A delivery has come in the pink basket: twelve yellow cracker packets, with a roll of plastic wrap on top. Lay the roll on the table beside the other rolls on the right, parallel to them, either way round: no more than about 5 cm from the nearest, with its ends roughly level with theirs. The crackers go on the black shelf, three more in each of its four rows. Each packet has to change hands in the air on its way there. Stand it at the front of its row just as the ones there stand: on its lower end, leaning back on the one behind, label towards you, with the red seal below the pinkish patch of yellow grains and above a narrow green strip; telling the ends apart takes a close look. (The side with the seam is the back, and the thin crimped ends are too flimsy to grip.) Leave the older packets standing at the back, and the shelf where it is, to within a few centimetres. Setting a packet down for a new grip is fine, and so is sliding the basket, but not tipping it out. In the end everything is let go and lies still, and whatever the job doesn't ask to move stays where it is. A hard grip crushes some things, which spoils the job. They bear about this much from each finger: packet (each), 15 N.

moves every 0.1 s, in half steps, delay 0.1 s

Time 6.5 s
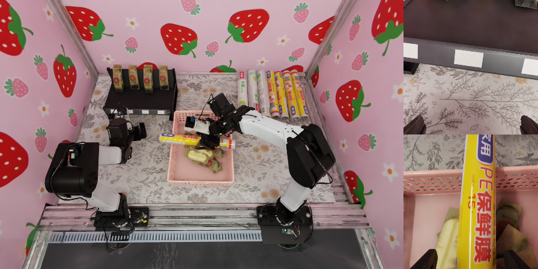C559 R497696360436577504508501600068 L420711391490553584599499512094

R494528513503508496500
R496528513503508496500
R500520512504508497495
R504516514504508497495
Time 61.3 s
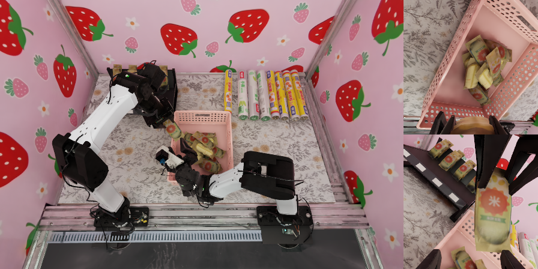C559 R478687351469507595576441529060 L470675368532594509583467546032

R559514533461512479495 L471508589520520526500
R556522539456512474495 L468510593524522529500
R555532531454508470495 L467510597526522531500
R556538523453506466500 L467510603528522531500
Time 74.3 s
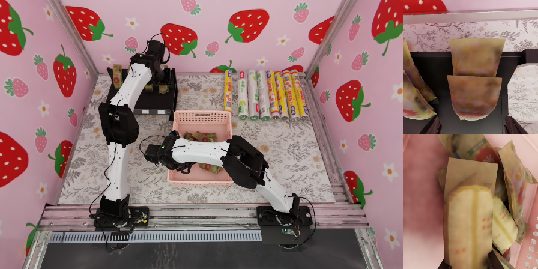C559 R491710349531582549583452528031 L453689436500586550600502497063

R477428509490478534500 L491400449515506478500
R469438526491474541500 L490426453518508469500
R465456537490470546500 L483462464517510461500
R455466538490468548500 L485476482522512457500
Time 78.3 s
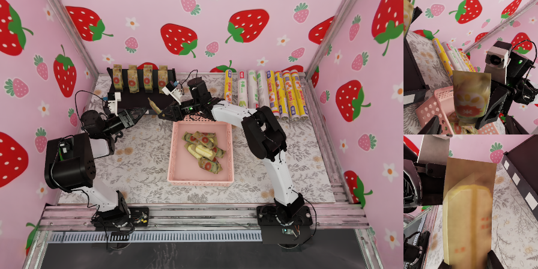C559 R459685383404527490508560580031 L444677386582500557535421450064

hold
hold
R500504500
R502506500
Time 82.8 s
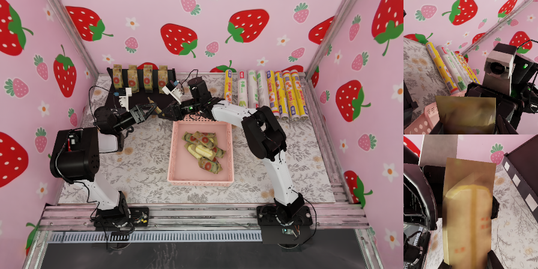C559 R459685384404527490508560580030 L454676392583497556534424445047

L499502508500500500495
L499500504502500500495
L500498500502500500495
L500498500502500500495
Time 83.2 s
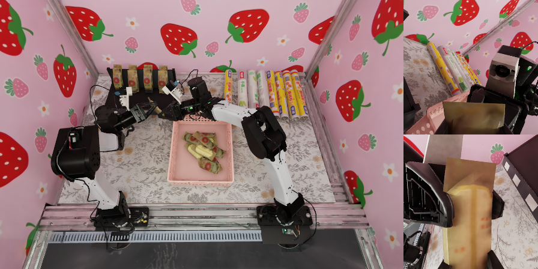C559 R459685384404527490508560580030 L454677393583497556534423446040

L500498498502500500495
L500498498502500500495
L500498498500500500495
hold
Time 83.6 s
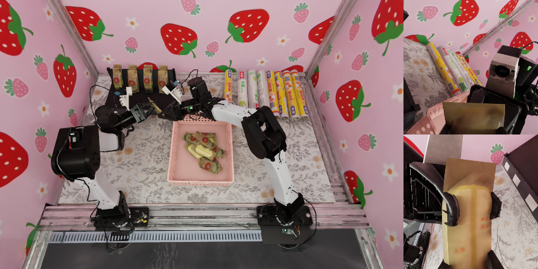C559 R459685384404527490508560580030 L454677393583497556534424445033

hold
hold
R500498500502500500529
R498498498500500500529
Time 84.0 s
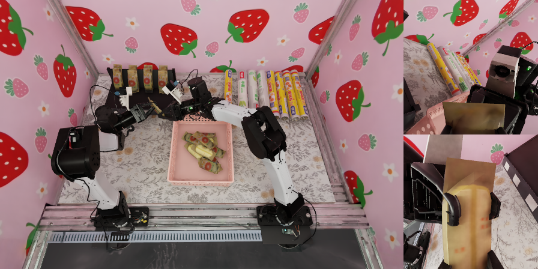C559 R459685384404527490508560580037 L454677393583497556534424445032

R500498500500500500516
R500498500
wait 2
R519496506 L484502498500498502500
R538492509502500498500 L465506497499498504500
R558492510504502487500 L446506505498492514500
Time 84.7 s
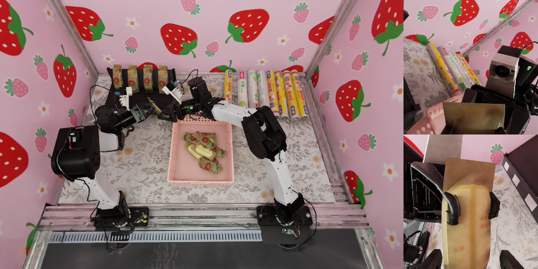C559 R460686384404527490509560580059 L453677393582497556535423446032

R571484505508500481500 L435504513497488523500
R557480488512500470500 L439498526498486533500
R541486478517500459500 L442498536497486539500
R529498476518500453495 L443510542492482543500
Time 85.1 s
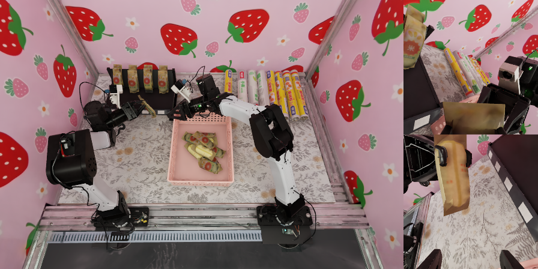C559 R470687387408538493518557580059 L443676396578506563546427449032

R527506472519500447495 L439522542488478546500
R528512468517500445500 L437528541486476546500
R530510470517502443500 L435526541486474546500
R533506471519502445500 L433522541486474548500
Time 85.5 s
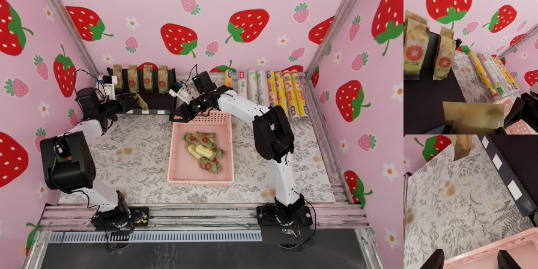C559 R473690384420560497531545584054 L434675404567522571566438457032

R535504475519504445500 L431518542486474548500
R537506475519504443500 L429520544486474548500
R538504479519504443500 L425528544484474549500
R536504479519504443500 L425536546482472547500
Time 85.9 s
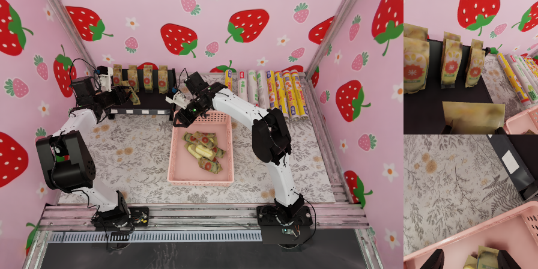C559 R477692380440580504542527587054 L425673411551538578583455468032

R538514481517506443500 L425534544482472547500
R542528480514506440500 L425528546484472547500
R542540480512506438500 L423522547486474548500
R542548482512508438500 L428522548488474546500
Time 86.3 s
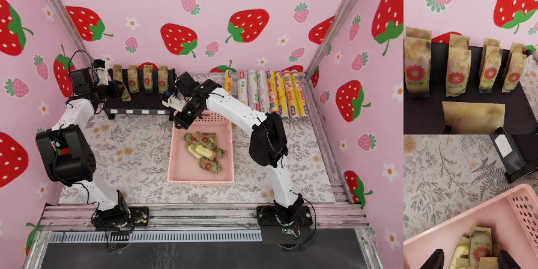C559 R480690378460591515548507588054 L414675419529551581595473483032

R544546480510508440500 L435524545488478544500
R538534485506508455500 L452524533488484532500
R531530492505508463500 L462528529491488523500
R526530495504508471500 L469530528494492517500
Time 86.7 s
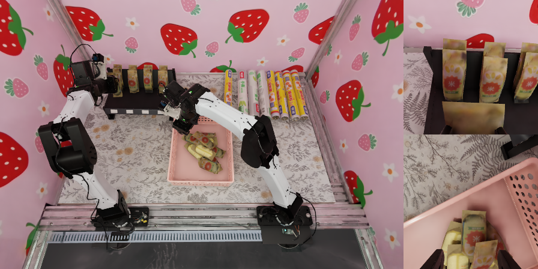C559 R484695375483597520548490587054 L405677425510558581599491494032

R520532495503506475500 L476532529496494513500
R515532492501506480500 L480528529497498510500
R509528491502504484500 L484516528499498508500
R507528491500504486500 L487508526501500508500
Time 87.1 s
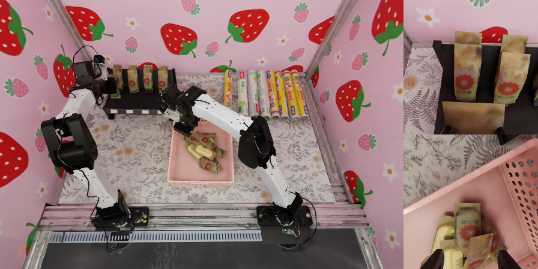C559 R486697375493597523548483586054 L401682427504562579600496498032

R507532491498504488500 L489506526503500506500
R507538491498504488500 L491510523
R507542491496504488500 L491514523
R503540492499504490500 L489510526
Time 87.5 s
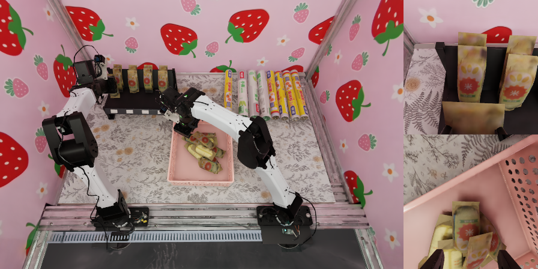C559 R487699375496597524548481586054 L400683429503562578600498498032

R501532494499504492500 L491504521
R501528494499504494500 L492498519504502503500
R499522494497504494500 L494496517504502503500
R501522494497502494500 L494498517
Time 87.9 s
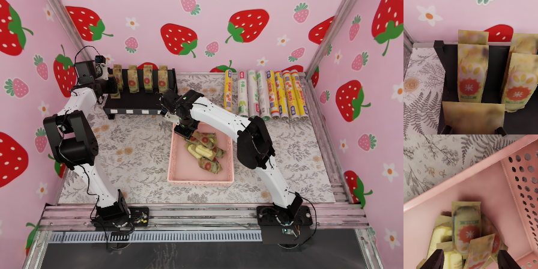C559 R487701375497597524548480586054 L400684430503563578600498498032

R501520494497502494500 L496498517
R499518494497502494500 L496500517
R501518494 L496500513
R501512494 L497500508
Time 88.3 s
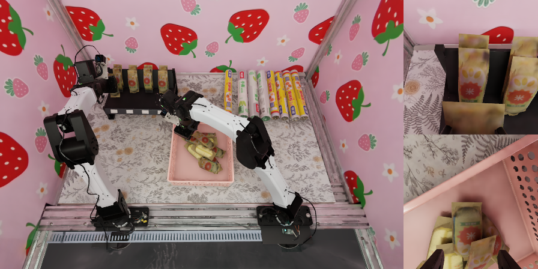C559 R487702374499597524548480586054 L400684431503562578600499498032

L499498504
R502494500
R502496500
R500496500
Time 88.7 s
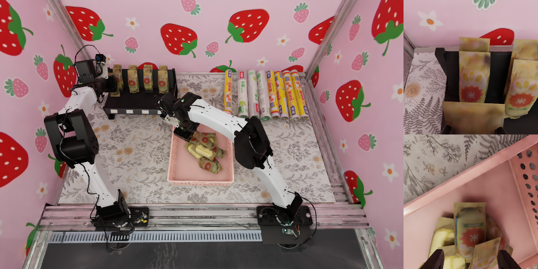C559 R487704374500597523548480585054 L399684432502561579600500497032

R498496502
R498494502
R498494502
R498496502
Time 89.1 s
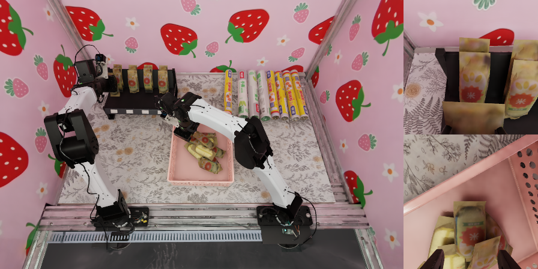C559 R487703374500597523548480585054 L399684432502561579600500497032

hold
hold
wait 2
R515502490
R530502480498500502500
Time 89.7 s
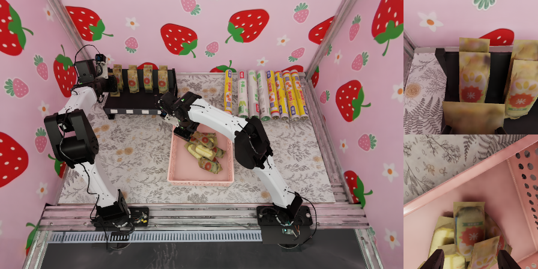C559 R487703374500597523548480585054 L399684432503561579600500497032

R554500463495500505500
R563480455496500513500
R539462473500500518500
R535460475499500524500
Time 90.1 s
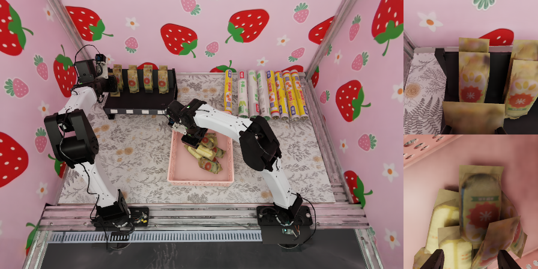C559 R497707366505598518548482586054 L399684432503561579600500497032

R535474473495498525500
R547488459491496521500
R529484472494496517500
R515480480496496519500
